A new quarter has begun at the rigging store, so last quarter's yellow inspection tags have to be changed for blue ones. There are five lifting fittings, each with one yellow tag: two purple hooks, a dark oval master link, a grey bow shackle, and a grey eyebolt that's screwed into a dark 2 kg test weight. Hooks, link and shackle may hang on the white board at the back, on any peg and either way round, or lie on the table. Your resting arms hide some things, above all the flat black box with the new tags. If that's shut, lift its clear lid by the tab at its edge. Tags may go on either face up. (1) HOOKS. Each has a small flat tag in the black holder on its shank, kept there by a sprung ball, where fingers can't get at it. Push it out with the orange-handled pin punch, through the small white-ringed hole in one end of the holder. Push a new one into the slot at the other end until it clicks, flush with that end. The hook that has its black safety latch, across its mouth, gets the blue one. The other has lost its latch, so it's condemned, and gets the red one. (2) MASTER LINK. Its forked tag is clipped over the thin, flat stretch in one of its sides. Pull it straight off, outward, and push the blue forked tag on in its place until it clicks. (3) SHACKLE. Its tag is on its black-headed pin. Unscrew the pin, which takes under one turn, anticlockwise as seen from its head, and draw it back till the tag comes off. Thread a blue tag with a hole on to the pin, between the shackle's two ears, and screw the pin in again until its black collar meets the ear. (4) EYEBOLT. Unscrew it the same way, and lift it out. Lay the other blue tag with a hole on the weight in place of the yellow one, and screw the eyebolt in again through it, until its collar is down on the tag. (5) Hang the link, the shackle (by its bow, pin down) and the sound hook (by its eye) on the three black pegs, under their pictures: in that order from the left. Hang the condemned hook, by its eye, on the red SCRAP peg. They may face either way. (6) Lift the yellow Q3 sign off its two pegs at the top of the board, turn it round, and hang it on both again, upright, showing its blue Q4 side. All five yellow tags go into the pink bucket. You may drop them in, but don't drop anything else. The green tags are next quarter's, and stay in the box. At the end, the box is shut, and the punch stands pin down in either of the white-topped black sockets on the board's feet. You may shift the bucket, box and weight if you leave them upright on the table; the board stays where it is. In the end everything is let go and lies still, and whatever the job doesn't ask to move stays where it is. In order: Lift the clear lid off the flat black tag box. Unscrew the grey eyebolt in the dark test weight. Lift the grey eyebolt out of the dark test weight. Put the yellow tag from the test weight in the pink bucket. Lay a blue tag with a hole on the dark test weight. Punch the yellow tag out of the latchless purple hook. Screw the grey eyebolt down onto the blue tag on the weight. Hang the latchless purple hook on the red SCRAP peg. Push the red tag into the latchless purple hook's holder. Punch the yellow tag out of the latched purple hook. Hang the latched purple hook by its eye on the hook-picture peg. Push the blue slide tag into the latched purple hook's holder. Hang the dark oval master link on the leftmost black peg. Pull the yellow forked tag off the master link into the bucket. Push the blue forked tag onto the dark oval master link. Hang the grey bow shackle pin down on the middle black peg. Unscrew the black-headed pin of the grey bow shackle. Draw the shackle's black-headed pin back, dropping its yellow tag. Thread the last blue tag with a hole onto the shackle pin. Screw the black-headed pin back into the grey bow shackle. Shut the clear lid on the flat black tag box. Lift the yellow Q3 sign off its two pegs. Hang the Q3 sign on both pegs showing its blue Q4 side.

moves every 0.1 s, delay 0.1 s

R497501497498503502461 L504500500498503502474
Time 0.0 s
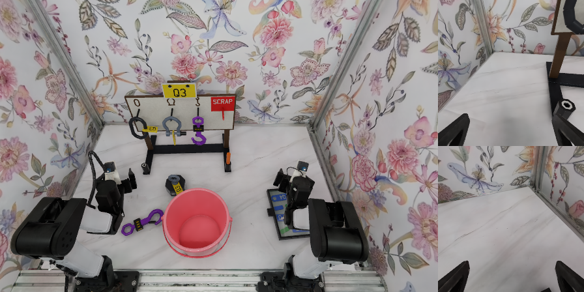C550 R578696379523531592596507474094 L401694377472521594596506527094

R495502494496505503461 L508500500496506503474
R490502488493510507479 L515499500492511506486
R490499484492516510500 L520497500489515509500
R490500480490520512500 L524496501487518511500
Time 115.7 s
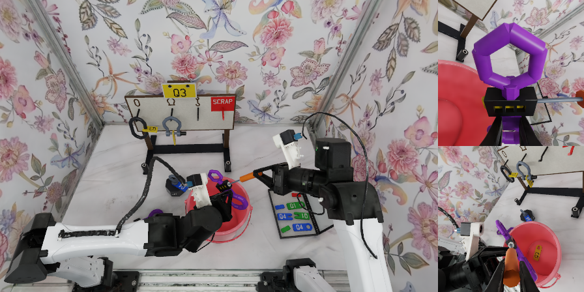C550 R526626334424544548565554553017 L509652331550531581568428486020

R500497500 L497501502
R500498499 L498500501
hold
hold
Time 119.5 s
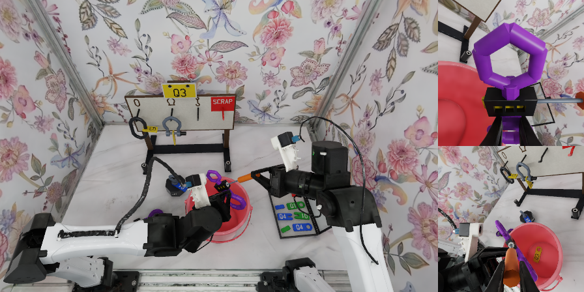C550 R524627333425543550566554553017 L508653331549531582569429486020

R499501500
R498502500
R496504501
R495505501
R495505501
R495506502
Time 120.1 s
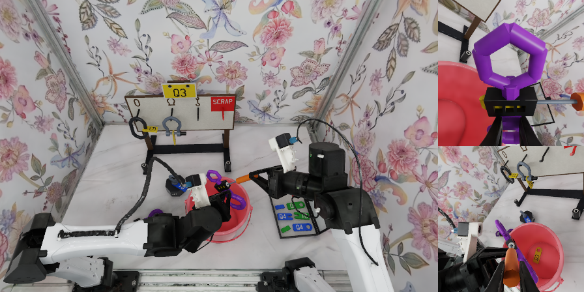C550 R523628333425543550566553554017 L508653331549531582569429486020

R494506502
R495506502
R495507502
R495506502
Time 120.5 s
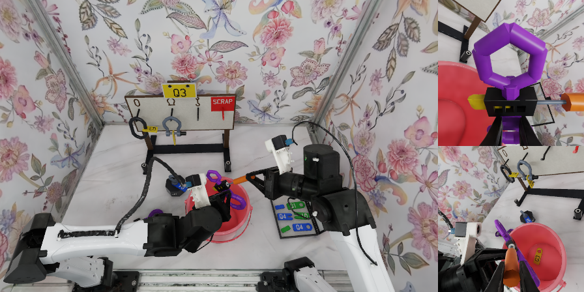C550 R521630334425543550566553554017 L509653331549531582569429486020

R495505501
R496504501
R497504501
R498503501
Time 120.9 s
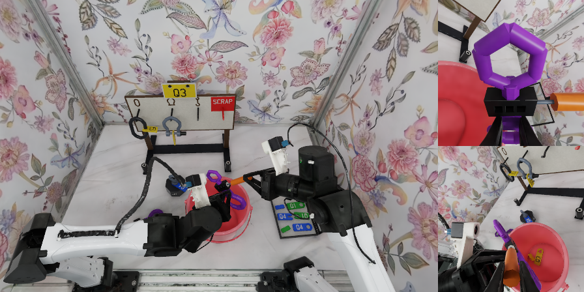C550 R519632334425543550566553554017 L509653331549531581569429486020

hold
hold
hold
hold
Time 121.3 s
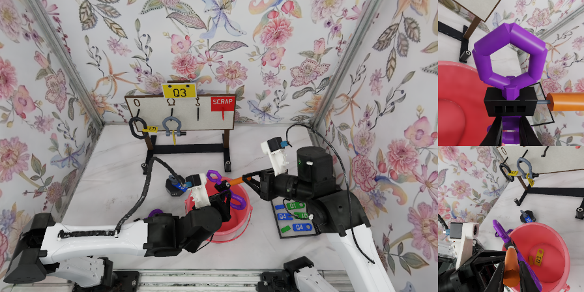C550 R519632334425543550566553553017 L509653331549531581569429486020

R503497500
R507494500
R512488498
R516482496
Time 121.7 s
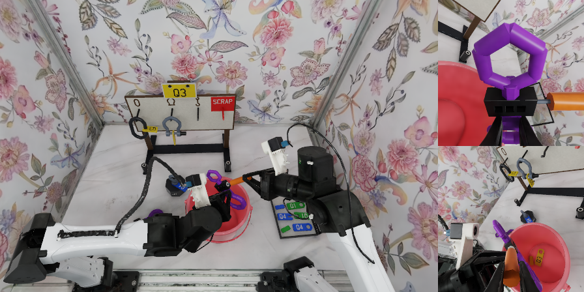C550 R520631334425542550565554553017 L509652331549531581568428486020

R520477494
R520478494 L499502500
R517481501501496496490 L499503500
R514483508502494494490 L499504500
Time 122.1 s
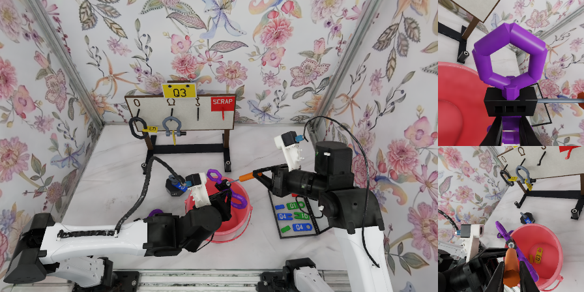C550 R528624334427542554568553551017 L509652331549530582567427486020

R500496517502489491490 L499504500
R490508523501487489490 L499504500
R484515525501486488490 L499504500
R485516529503488486490 L499503500
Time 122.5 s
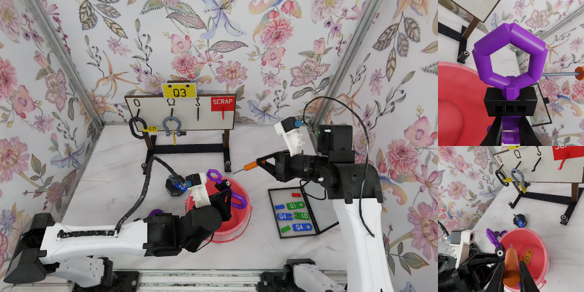C550 R526625344426550546567547557017 L509652331549530582568428486020

R488515532505489485490 L499503500
R488513533507489485490 L500503500
R488515535507489486490 L500502500
R488518536507488486490
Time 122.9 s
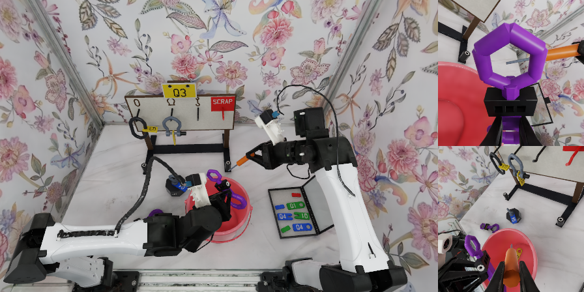C550 R521632354429559539567537565017 L509652331549531582568428486020

R489518536507488486490 L500502500
R489519536507487487490
R489521534507487487490
R490523532506486487490
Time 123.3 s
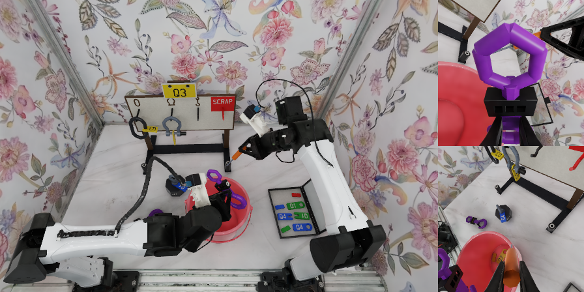C550 R518640366434567533563526573017 L509652331549531582568428486020

R490525531505486487490
R491526531505485488490
R492529528503485488490
R493531526502485488490
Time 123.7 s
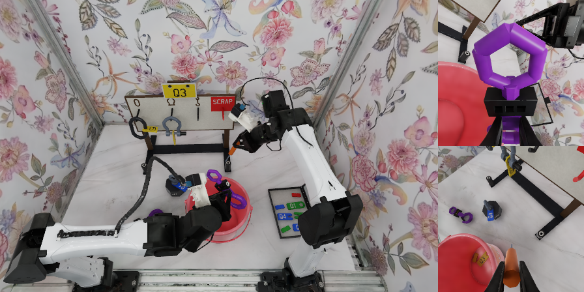C550 R514649378438573529556515581017 L509652331549531582568428486020

R493533524501484487490
R494535522501484487490
R495537521500484488490
R497539519499484488490
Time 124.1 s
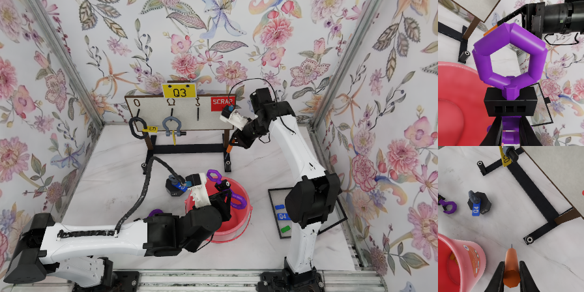C550 R511659388444579524546506589017 L509652331549531582568428486020

R499538518499484489490
R500528509498487491490
R501525504498488492490
R501522502497489494490
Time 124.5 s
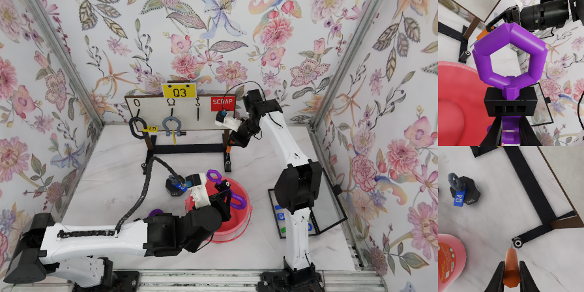C550 R511669395449584519536500593017 L509652331549531582568428486020

R500522503497490494490
R500523502496491495490
R501522499495492495490
R501518497495493496490
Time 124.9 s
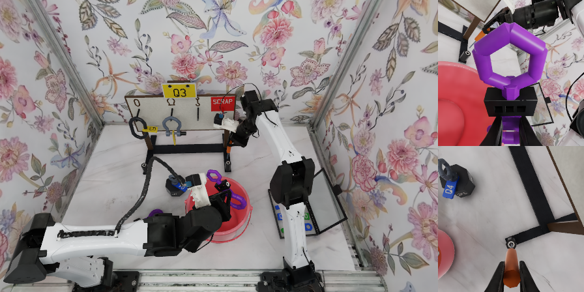C550 R511674398452586517529497596017 L509652331549531582568428486020

R500514496496494497490
R500514494495495498490
R500515494495496498490
R500517494495496498490
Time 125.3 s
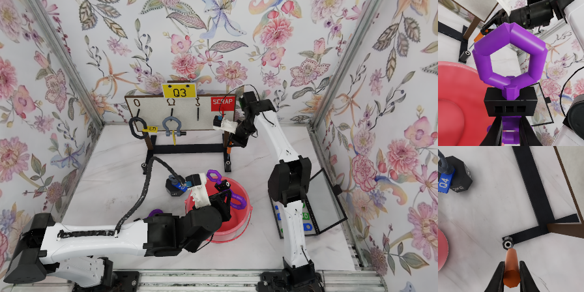C550 R511676400453587516526496596017 L509652331549531582568428486020

R500517494495496498490
R500516494495497499490
R500515494494497499490
R500514494494498499490
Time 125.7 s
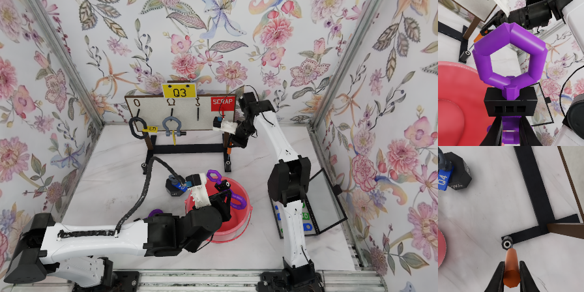C550 R511678400454587516525496597017 L509652331549531582568428486020

R499511494495498499490
R500509494495498499490
R499508493495498500490
R499507494495498500490
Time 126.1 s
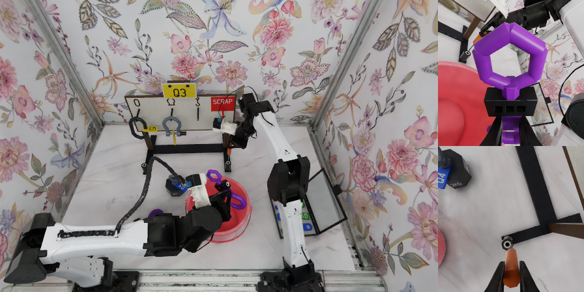C550 R511679400455588514524497597017 L509652331549531582568428486020

R499505494496498500490
R499502495497499501490
R499502495
R499502496
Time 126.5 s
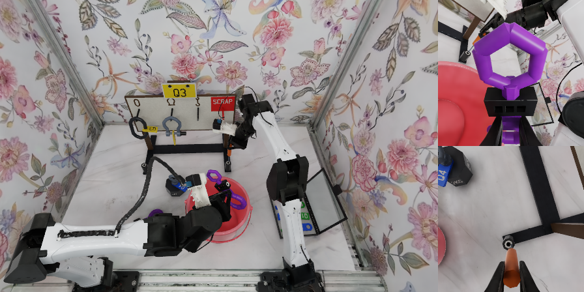C550 R511680399455588513523498597017 L509652331549531582568428486020

R499502496
R500502498
hold
hold
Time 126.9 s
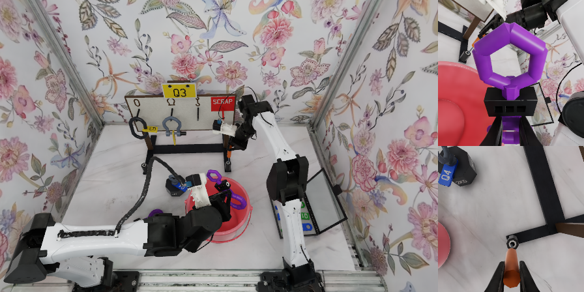C550 R511680398454588511523500597017 L509652331549531582568428486020

hold
R500497501
R500494501
R501492501
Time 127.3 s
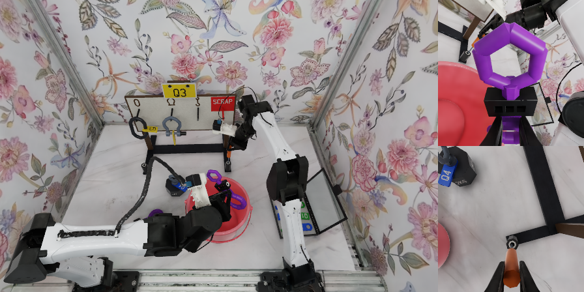C550 R511681398454588510523500597017 L509652331549531582568428486020

R501492502
R501493501
R501494502
R501494502
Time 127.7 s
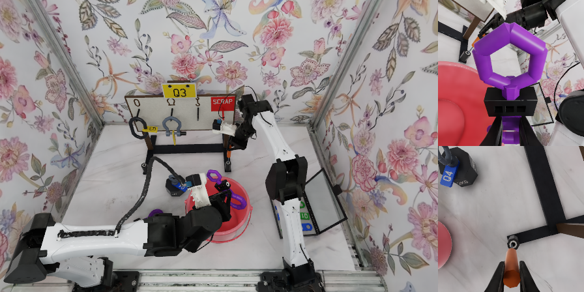C550 R511680398454588509523501597017 L509652331549531582568428486020

R501496502
R501497502
R501501502
R501504502
R501504502
R501502500
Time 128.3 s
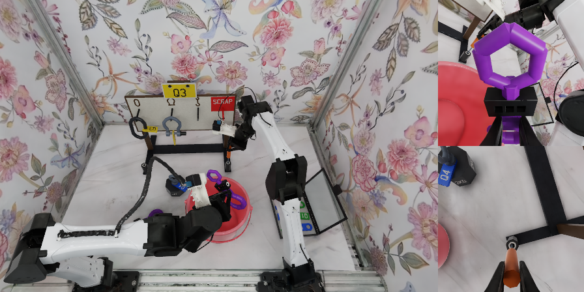C550 R510683399454588509522502597017 L509652331549531582568428486020

R501498500
R501497499
R502494500503500500490
R501492500504500500490
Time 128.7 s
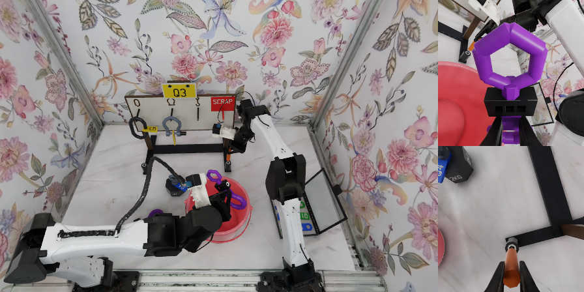C550 R510687399454589508522503597017 L509652331549531582568428486020

R502492499503501500490
R502493498503501500490
R502490499504501500490
R502488499504501500490
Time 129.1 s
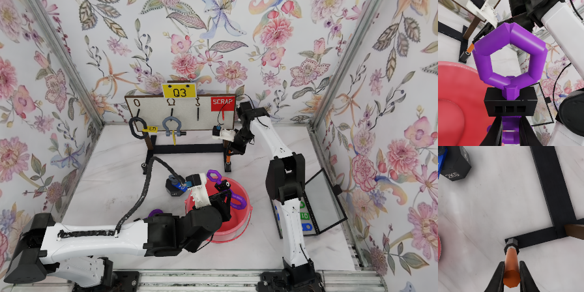C550 R510691399455589507522503597017 L509652331549531582568428486020

R502487499505501501490
R502488499505501501490
R502488498504501500490
R502488499504501500490
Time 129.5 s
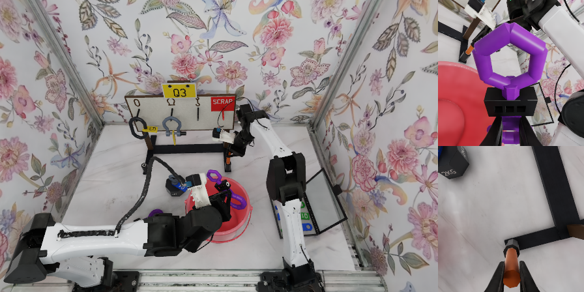C550 R510693399454589508522502597017 L509652331549531582568428486020

R502490499504501500490
R502492498
R502494498
R502497499
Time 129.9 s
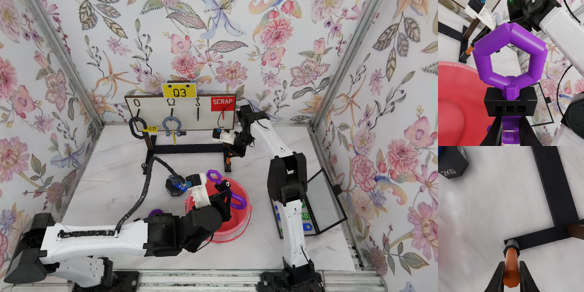C550 R510693398454588509522501598017 L509652331549531582568428486020

R502498499
R502500499
R502502499
R502501499
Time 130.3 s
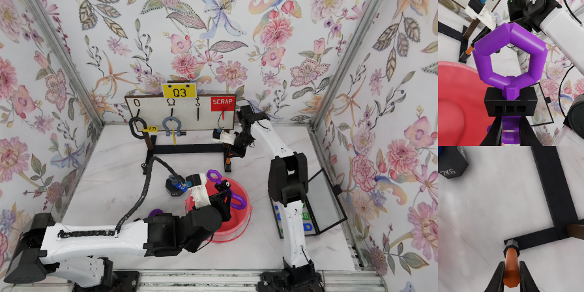C550 R510693398454588510522500598017 L509652331549531582568428486020

R502501499
R500500500500500500490
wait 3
R500500500500500500520
R500500500500500500520
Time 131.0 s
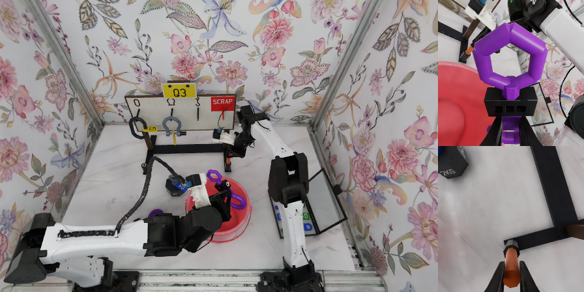C550 R510693398454588511522500598018 L509652331549531582568428486020

R500500500500500500517
hold
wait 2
R504493500
R508486500
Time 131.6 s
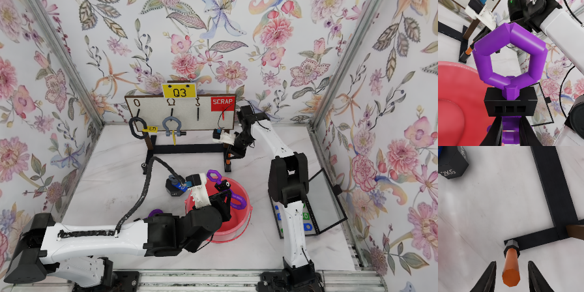C550 R510693398454588510522500598035 L509652331549531582568428486020

R513473499500502500500
R515463498
R515468493501508500493
R513475486501513500493
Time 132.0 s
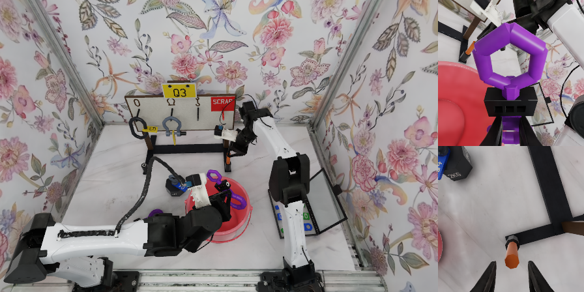C550 R513686398454588511524501597033 L509652331549531582568428486020

R511482481502519500500
R510479486506524500500
R510478495510527499500
R509480500511529499500
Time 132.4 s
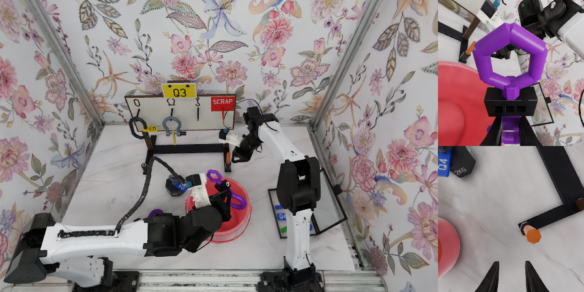C550 R517687388457590513542507591029 L509652331549531582568428486020

R510484503511530499500
R512486504510531499500
R514486505510531499500
R516486506511531499500
